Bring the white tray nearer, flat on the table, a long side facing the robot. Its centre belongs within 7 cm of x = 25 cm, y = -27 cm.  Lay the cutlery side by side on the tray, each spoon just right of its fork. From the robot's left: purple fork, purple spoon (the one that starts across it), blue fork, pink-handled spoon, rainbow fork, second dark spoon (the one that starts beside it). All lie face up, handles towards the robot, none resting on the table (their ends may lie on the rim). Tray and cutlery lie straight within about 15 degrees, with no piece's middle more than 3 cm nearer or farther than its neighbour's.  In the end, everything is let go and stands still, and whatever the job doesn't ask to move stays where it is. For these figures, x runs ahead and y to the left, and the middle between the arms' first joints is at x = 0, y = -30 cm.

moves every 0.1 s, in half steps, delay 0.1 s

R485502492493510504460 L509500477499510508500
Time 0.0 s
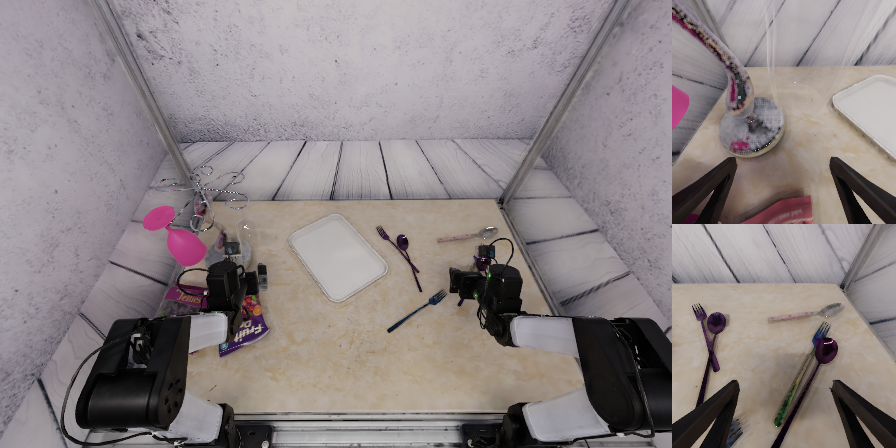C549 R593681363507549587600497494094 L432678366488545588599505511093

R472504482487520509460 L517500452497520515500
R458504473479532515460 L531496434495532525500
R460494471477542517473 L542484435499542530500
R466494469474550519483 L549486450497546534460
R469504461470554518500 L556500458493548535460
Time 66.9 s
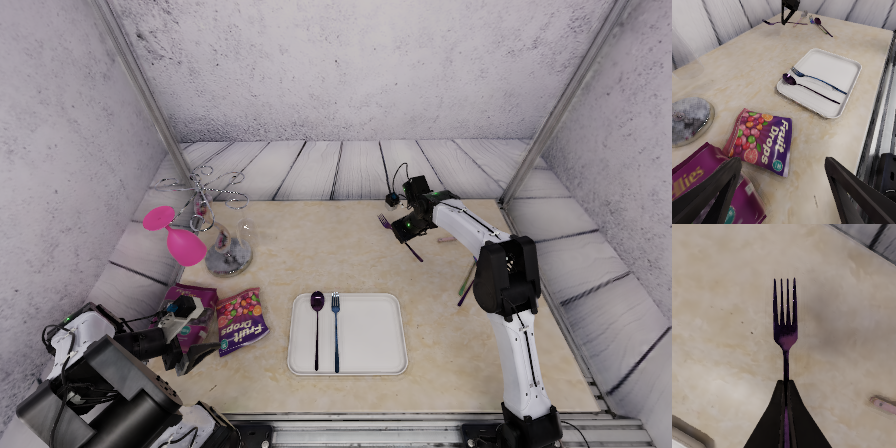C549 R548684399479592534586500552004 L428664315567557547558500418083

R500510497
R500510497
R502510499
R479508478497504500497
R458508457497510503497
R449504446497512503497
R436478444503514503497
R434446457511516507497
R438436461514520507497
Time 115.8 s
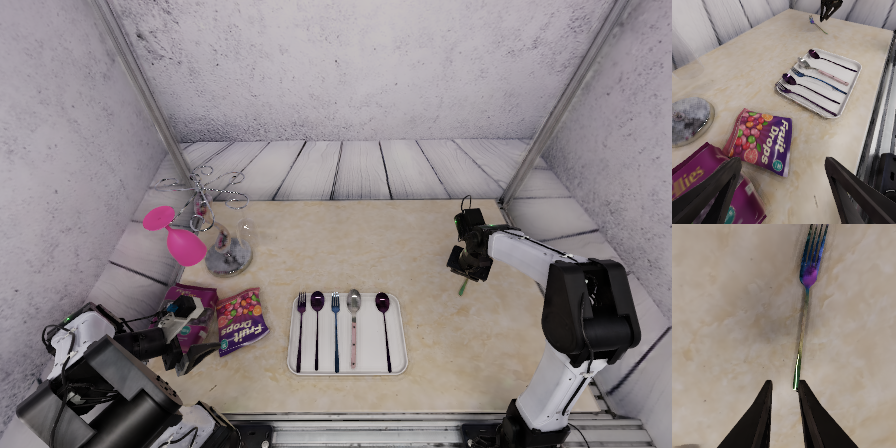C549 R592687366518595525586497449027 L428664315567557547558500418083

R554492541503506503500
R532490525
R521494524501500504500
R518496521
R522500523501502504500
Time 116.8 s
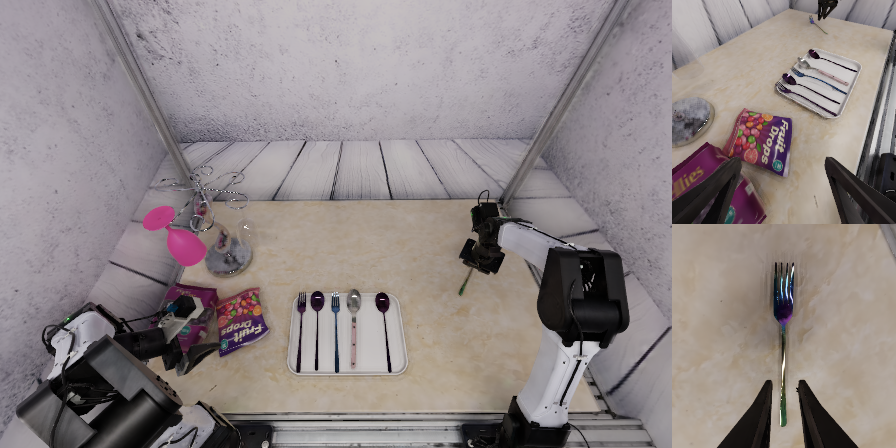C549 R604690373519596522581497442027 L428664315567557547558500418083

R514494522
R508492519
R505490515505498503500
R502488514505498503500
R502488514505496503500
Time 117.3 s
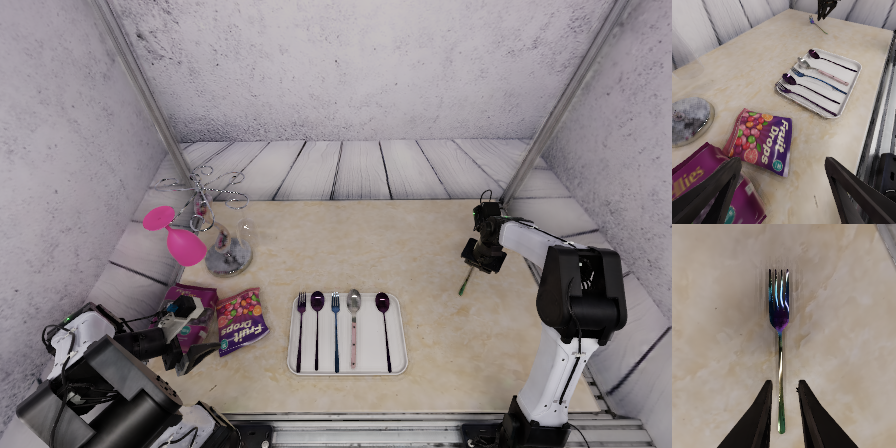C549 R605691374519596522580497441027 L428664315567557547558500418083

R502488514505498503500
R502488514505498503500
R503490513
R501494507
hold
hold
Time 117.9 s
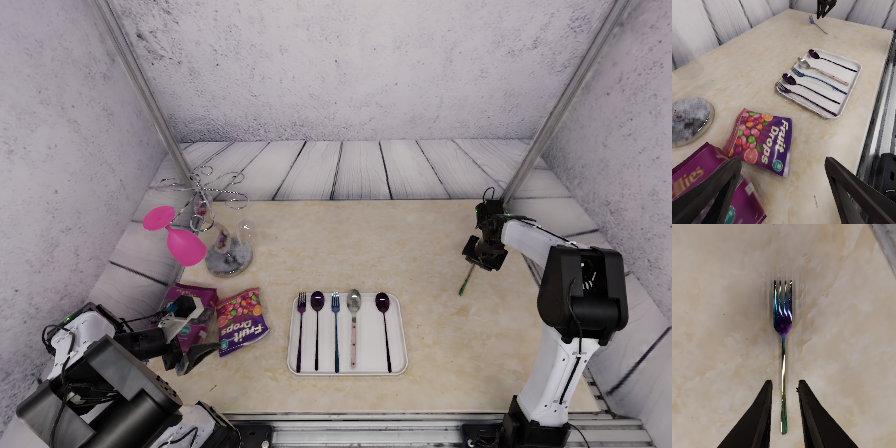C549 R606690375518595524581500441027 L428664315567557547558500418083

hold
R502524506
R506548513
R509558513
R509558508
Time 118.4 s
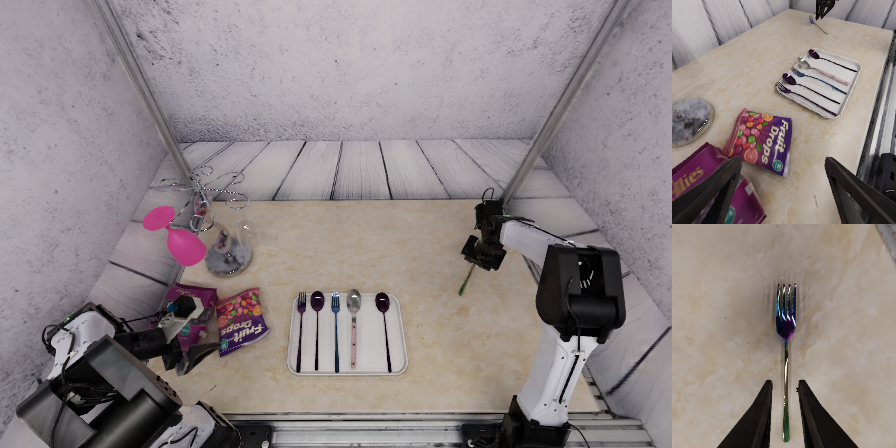C549 R606692377518595525581500442027 L428664315567557547558500418083

R508542503
R506532500
R502526496
R501524492
R500522487
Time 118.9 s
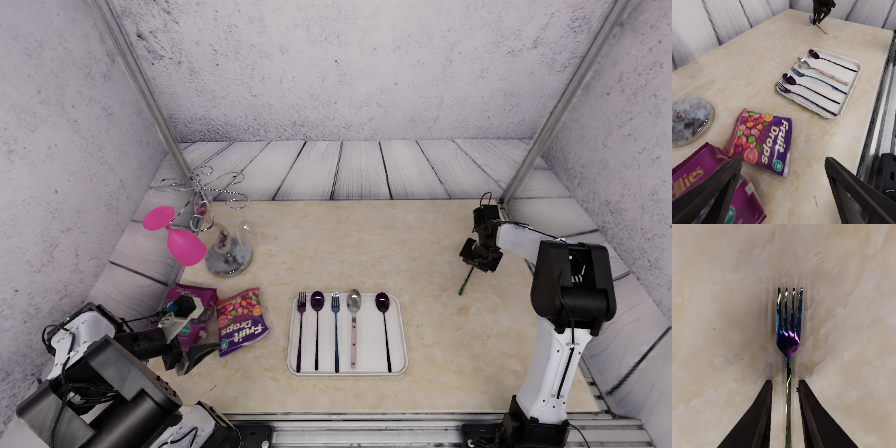C549 R607697380518595527581501441027 L428664315567557547558500418083

R501522486493500501500
R500522484493500501500
R500520484493500501500
R501516486
R501512489
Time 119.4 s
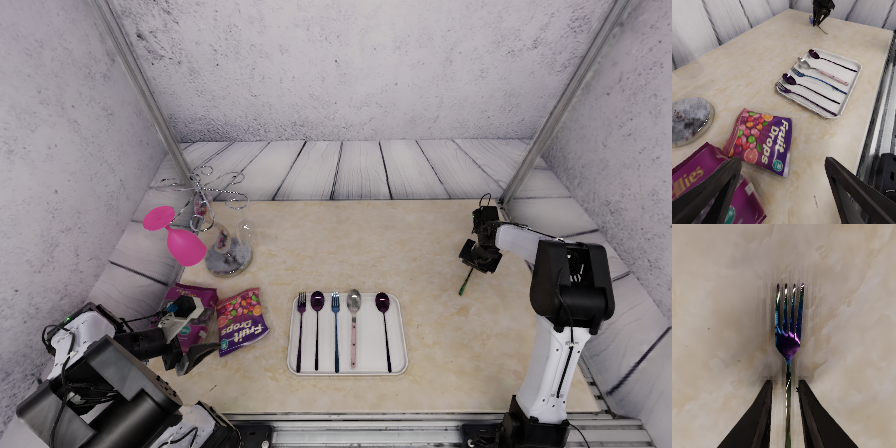C549 R607699379518595525581500442027 L428664315567557547558500418083

R501506492497500500474
R499506493497500500474
R499506493497500500491
R499506493
R499506493
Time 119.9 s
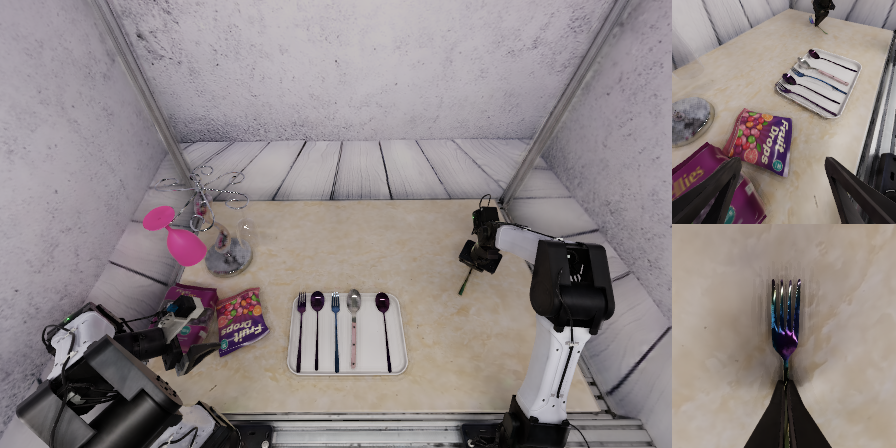C549 R607699379518595525581500442004 L428664315567557547558500418083

R499506493
R499486493
R499466493
R499428493
R499392496
R500396503
R500410506507500499497
R498436501507500499497
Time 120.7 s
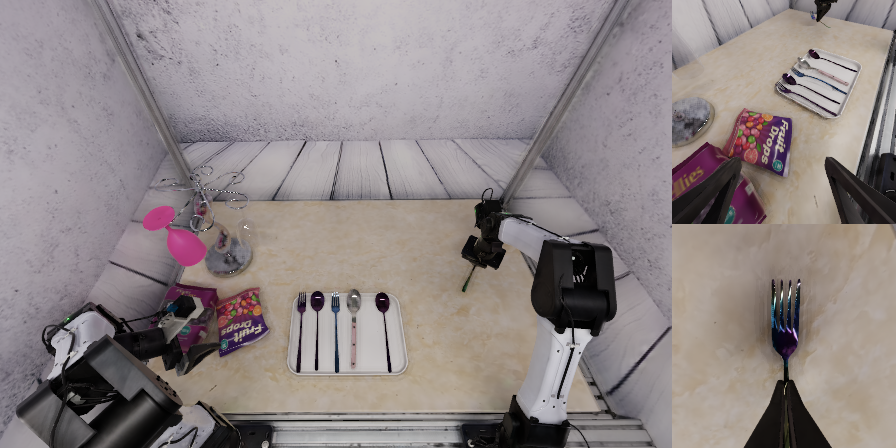C549 R607691378517596522581498442004 L428664315567557547558500418083

R498454501
R500456506507500499497
R501456510509500498497
R500456513510500499497
R500464513509500498497
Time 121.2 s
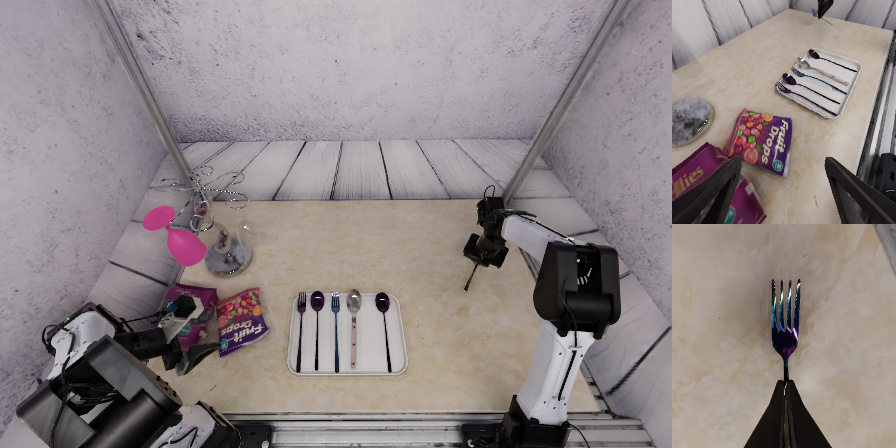C549 R607689377517596521581498442004 L428664315567557547558500418083

R501480507
hold
R500508497
R499508498
R499508498
R502508499
R502508499
R502506499
R502508499
R502508499
R502506499
R502506499
R502506499
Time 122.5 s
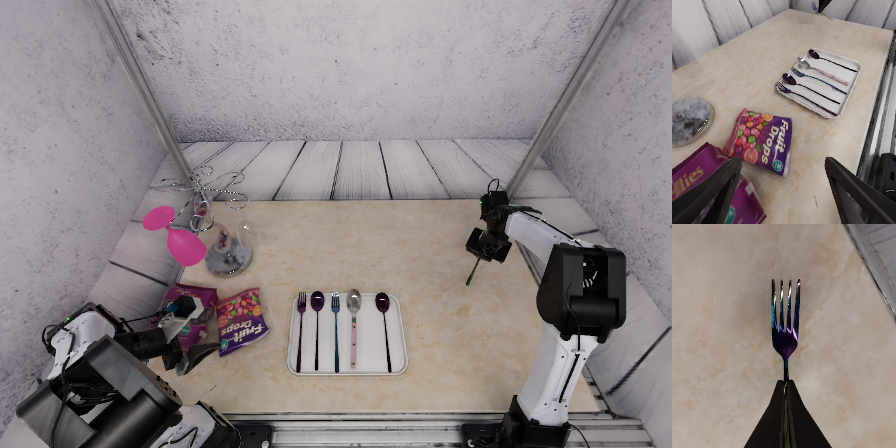C549 R608685378518595524581499441004 L428664315567557547558500418083

R499506498
R499506498
R499506498
R502506499
R474506485500496500497
R447504469500490500497
R435500464500488500497
R425478467506486500497
R427458476514486501497
R426458471514488501497
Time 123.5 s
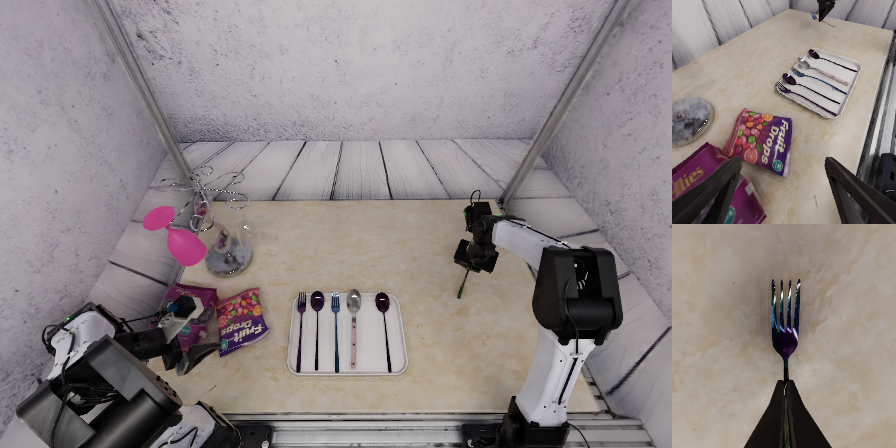C549 R596689371516597520586496450004 L428664315567557547558500418083

R444464477513492502497
R441472477510492502497
R438474474510492502497
R428474465508490501497
R440472473510492502497
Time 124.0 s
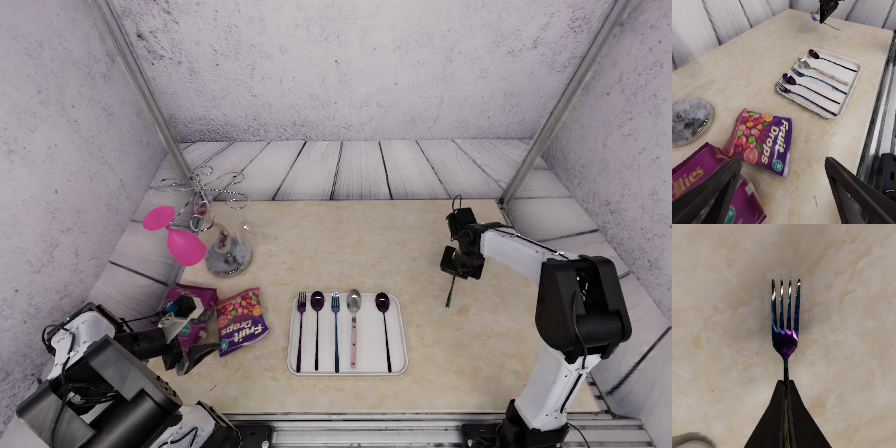C549 R583688364514596523591496458004 L428664315567557547558500418083

R440472473510492502497
R440474470508492503497
R431476462508490503497
R440476470508492503497
R440476470508492503497
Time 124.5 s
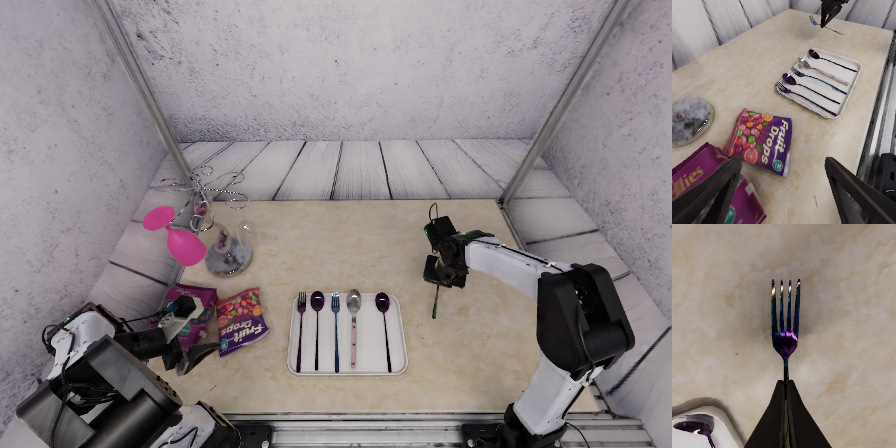C549 R569686357511596525595497468004 L428664315567557547558500418083

R440476470507492502497
R432478461507490502497
R445478466505492503497
R445480463505494503497
R443480462504494502497
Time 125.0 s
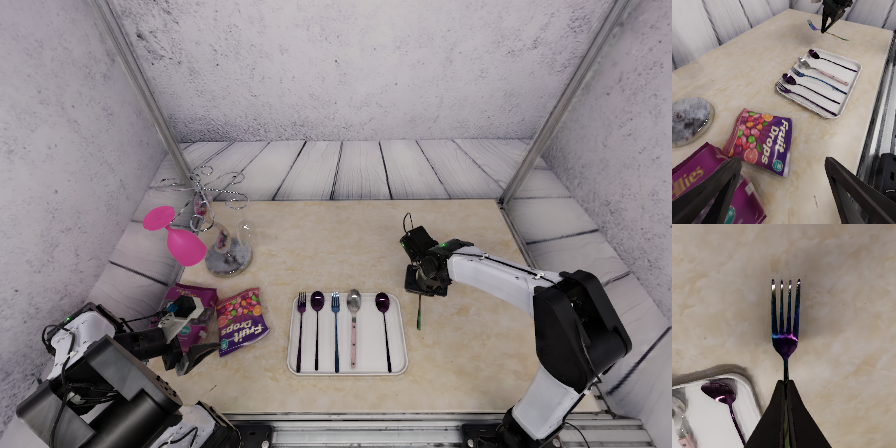C549 R556686351508596527597498477004 L428664315567557547558500418083

R435480455504492502497
R445480460503492503497
R449478462503494503497
R446478462504494502497
R432476458504490502497
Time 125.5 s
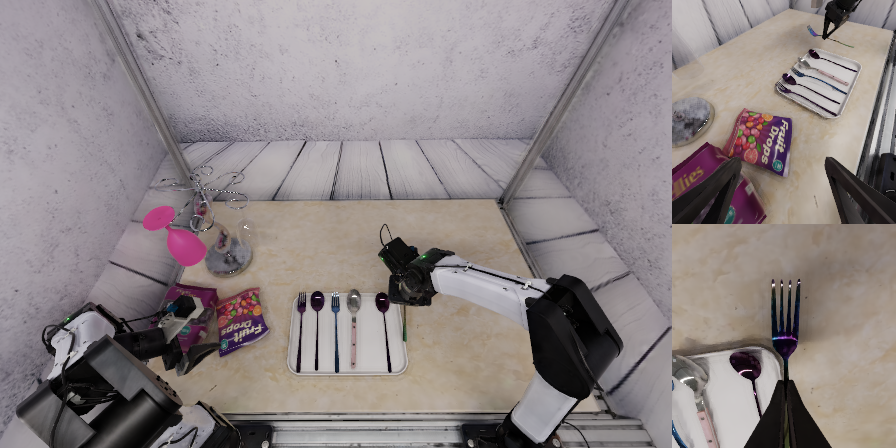C549 R544686344507596528599498485004 L428664315567557547558500418083

R442476466505492503497
R441476471504494505497
R440478473504494505497
R427480467504492502497
R440488470501492502497
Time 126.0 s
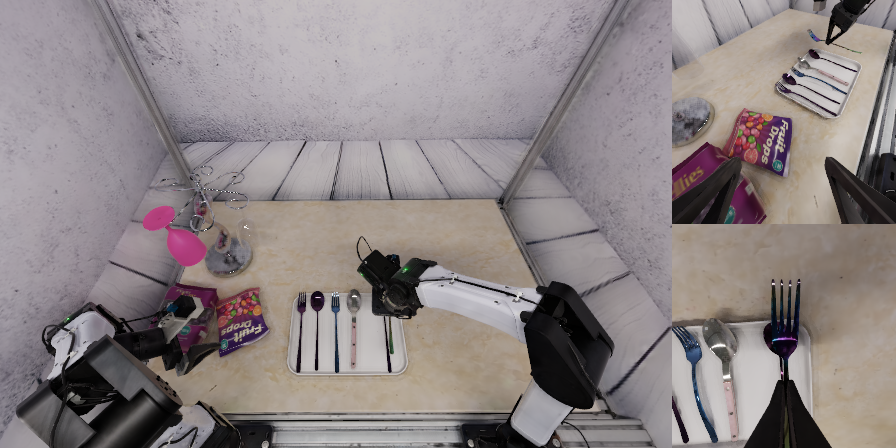C549 R530683336502595530600499495004 L428664315567557547558500418083

R454516474500494500497
R469534479
R474540485500500500497
R481540490
R492538494
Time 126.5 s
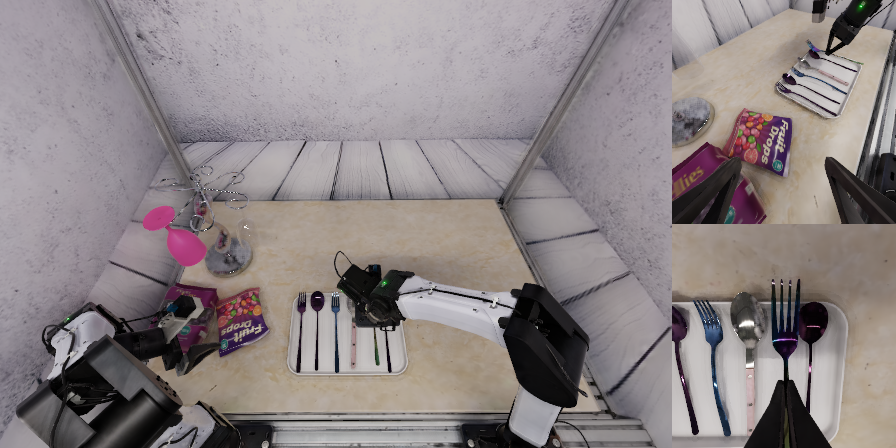C549 R522688332501596529600499500004 L428664315567557547558500418083

R497536500
R500536500
R498530501
R498524501
R498520501
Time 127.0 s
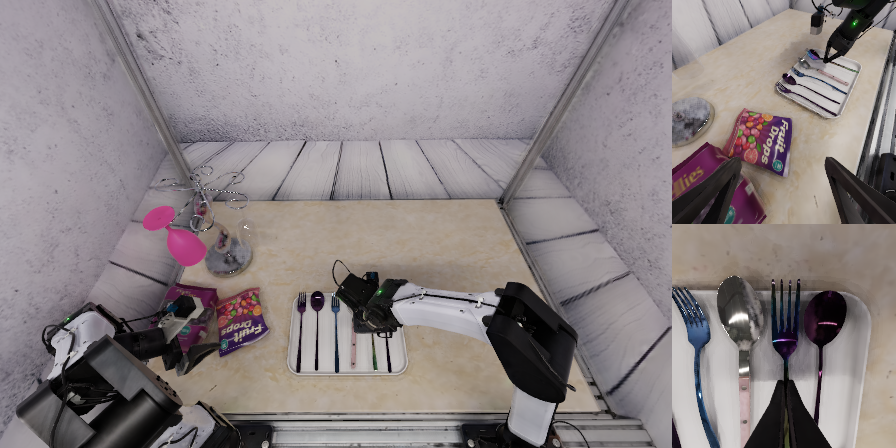C549 R522695332501596530600499500004 L428664315567557547558500418083

R500522500
R502522499
R503522497
R503516497
R503510497
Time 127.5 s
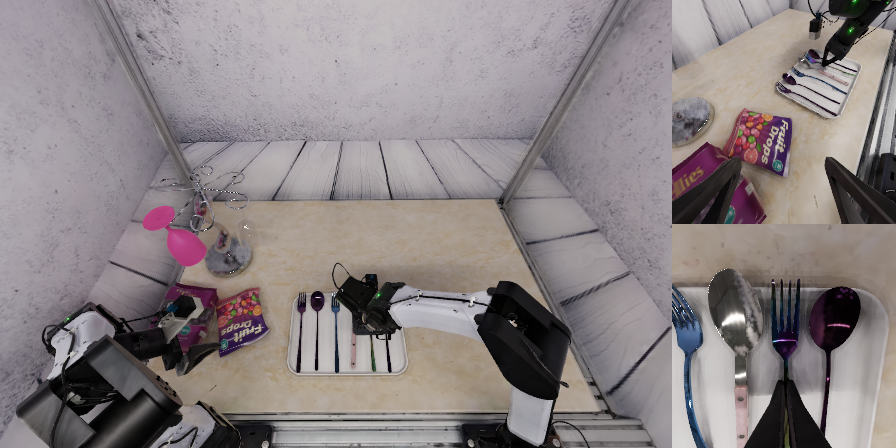C549 R522698332501595530600499500004 L428664315567557547558500418083

R503506497502502499519
R503506497502502499519
R505506496502502499514
R505506496
R503504497
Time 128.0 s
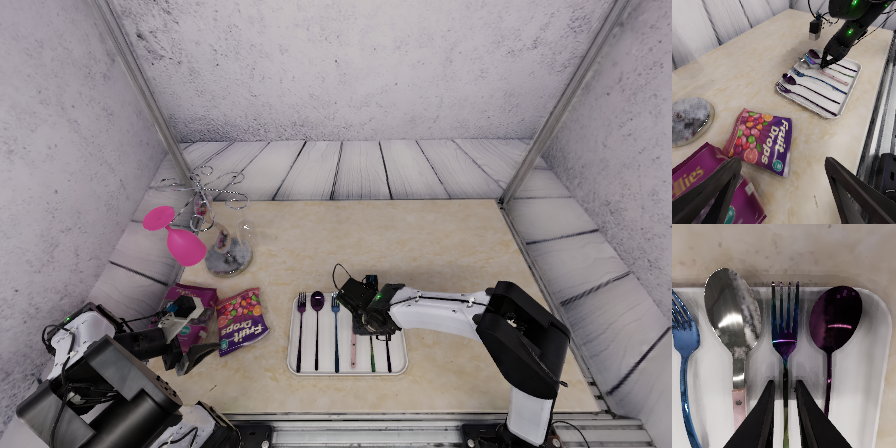C549 R522698332501595531600499499022 L428664315567557547558500418083

hold
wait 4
R500462487499500498505
R499424474499500498505
R499380462498500501522
R496338461502500506519
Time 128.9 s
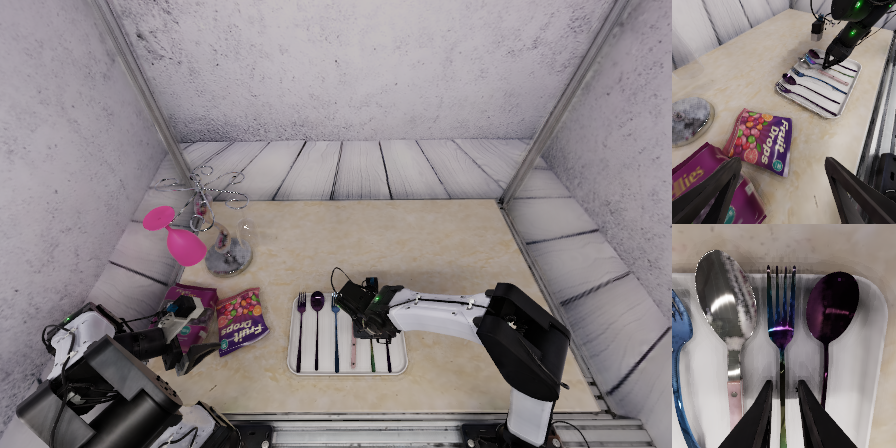C549 R522695328503596529600496500036 L428664315567557547558500418083

R499330464504502507524
R507346462501504502515
R518404469497504497508
R523450478496504493500
R522476486498502494500
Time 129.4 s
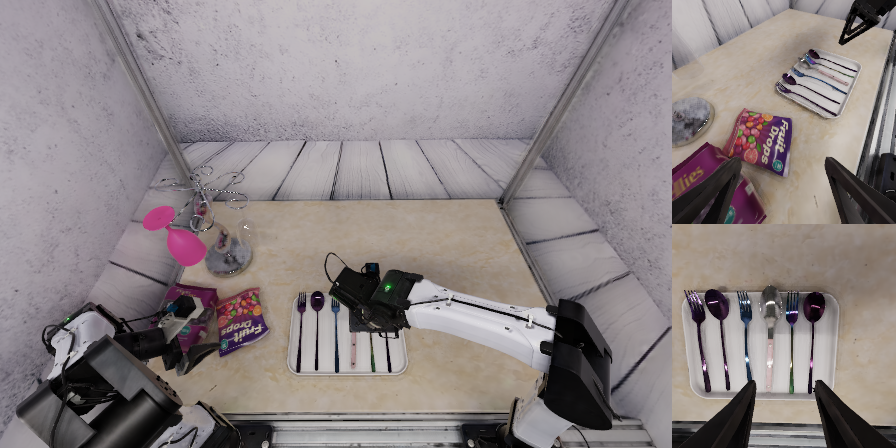C549 R520672323500595531600500500060 L428664315567557547558500418083

R513476494
R506476498
R504474499
R503474500
R498476501
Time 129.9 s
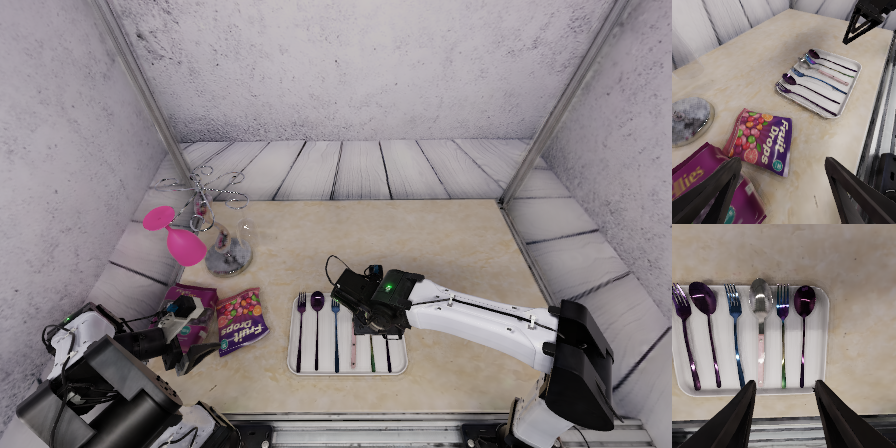C549 R522671322503595530600497499060 L428664315567557547558500418083

R497484503
R497494503
hold
hold
hold
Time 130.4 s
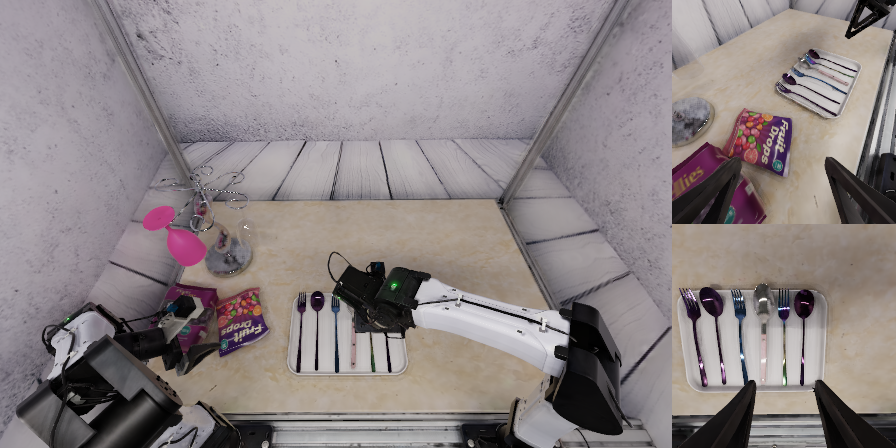C549 R522668322501595531600499499060 L428664315567557547558500418083

hold
hold
hold
hold
hold
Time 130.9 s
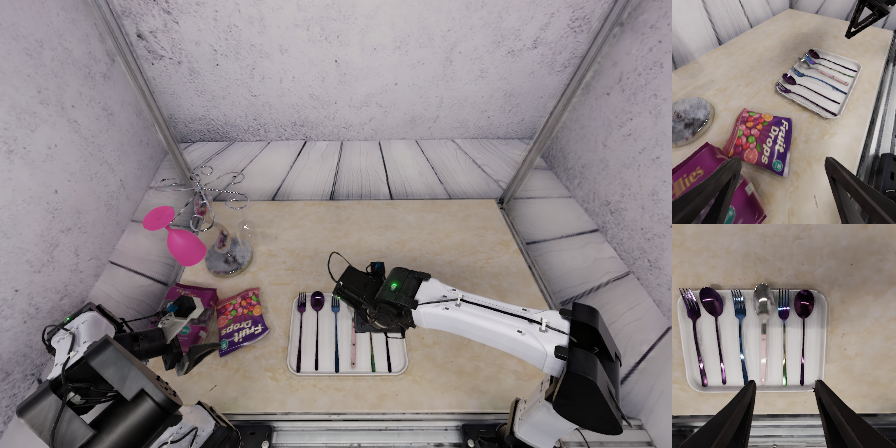C549 R522668322501595531600499499060 L428664315567557547558500418083

hold
hold
hold
hold
hold
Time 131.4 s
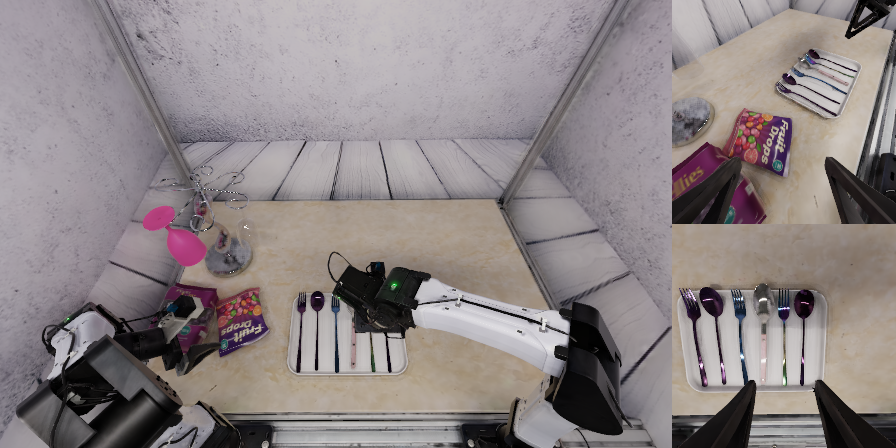C549 R522668322501595531600499499060 L428664315567557547558500418083

done
